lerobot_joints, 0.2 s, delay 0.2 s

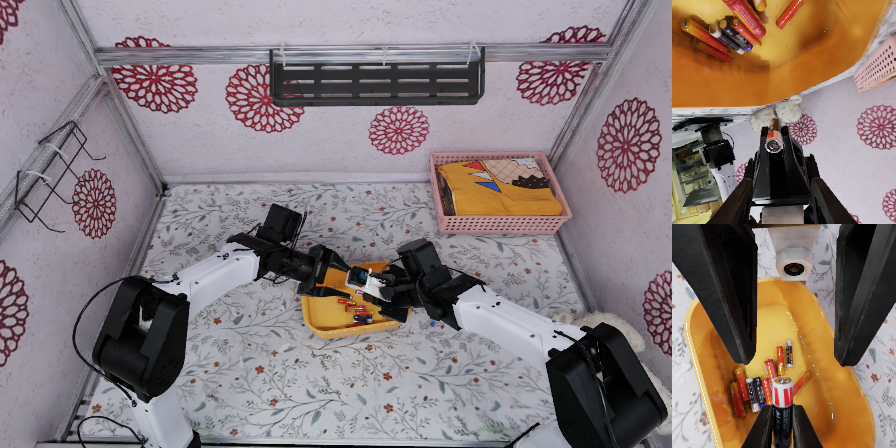R joints 31 90 54 -13 -21 -43, 316 -45 121, 35 61 -71, 93 -23 27, 13. L joints -24 106 73 -25 55 -106, 325 6 157, -6 -87 -49, 90 -25 34, 42. Camera -105 1 882, 63 3 -78, 2 -100 -3
{"right_j1.pos": 30.9, "right_j2.pos": 90.3, "right_j3.pos": 54.0, "right_j4.pos": -12.9, "right_j5.pos": -20.6, "right_j6.pos": -42.8, "right_grip.pos": 15, "left_j1.pos": -24.4, "left_j2.pos": 106.0, "left_j3.pos": 73.0, "left_j4.pos": -24.8, "left_j5.pos": 54.7, "left_j6.pos": -105.6, "left_grip.pos": 48}

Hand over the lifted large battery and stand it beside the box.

{"right_j1.pos": 31.1, "right_j2.pos": 87.9, "right_j3.pos": 54.4, "right_j4.pos": -9.5, "right_j5.pos": -22.0, "right_j6.pos": -43.1, "right_grip.pos": 0, "left_j1.pos": -25.6, "left_j2.pos": 106.5, "left_j3.pos": 73.1, "left_j4.pos": -21.7, "left_j5.pos": 53.5, "left_j6.pos": -108.8, "left_grip.pos": 49}
